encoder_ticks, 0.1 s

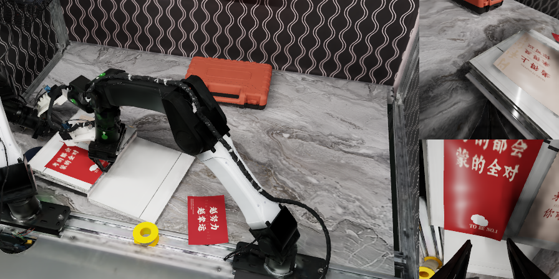R joints 69 135 119 -66 -3 -27, 169 158 71, -1 15 -99, 99 11 1, 57. L joints 35 116 56 -46 54 96, 293 344 24, 33 -76 -57, -84 -51 20, 0. Camera -569 -286 938, 70 17 -70, 23 -97 0
2835,3584,3402,1294,2010,1736,57,2446,3371,2686,1526,2659,3139,0

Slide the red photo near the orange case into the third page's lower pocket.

2836,3585,3397,1302,2010,1738,56,2446,3371,2686,1526,2659,3139,0
